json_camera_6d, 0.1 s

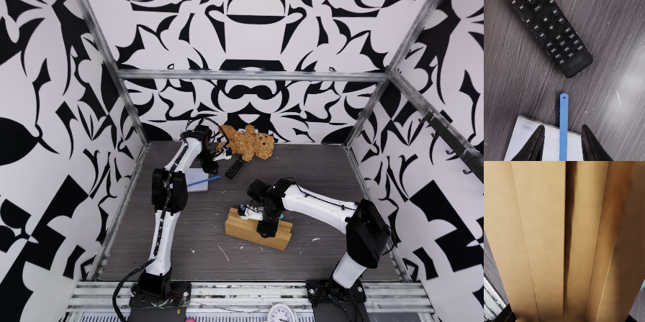R 92 255 822, -9 67 74, 26 -70 67, 65. L -131 42 1015, 25 54 80, 37 72 -59, 38. Camera 885, 3 -64 -77
{"right": {"position": [0.092, 0.255, 0.822], "rotation": [-0.961, -0.250, 0.115, 0.261, -0.698, 0.667], "gripper": 0.065}, "left": {"position": [-0.131, 0.042, 1.015], "rotation": [0.896, -0.445, 0.016, 0.366, 0.716, -0.594], "gripper": 0.038}}

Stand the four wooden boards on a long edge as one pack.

{"right": {"position": [0.092, 0.263, 0.821], "rotation": [-0.963, -0.249, 0.106, 0.250, -0.671, 0.698], "gripper": 0.078}, "left": {"position": [-0.131, 0.041, 1.016], "rotation": [0.895, -0.446, 0.016, 0.367, 0.717, -0.593], "gripper": 0.039}}
